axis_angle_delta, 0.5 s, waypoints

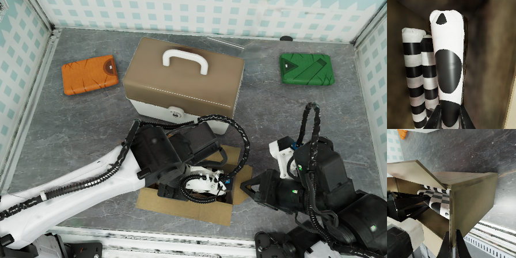R 130 -161 213, 31 62 -72, -19 -70 -69, 2. L 154 -23 164, -1 -17 -99, -97 23 -3, 21. Camera 19 -34 807, 39 -2 -92, -4 -100 1

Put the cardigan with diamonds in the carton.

right position: 0.0 0.0 0.0; rotation: -0.13 -0.50 0.85 0.3; gripper: 0.0
left position: -0.4 0.2 2.0; rotation: 0.16 0.75 -0.64 2.2; gripper: 3.3
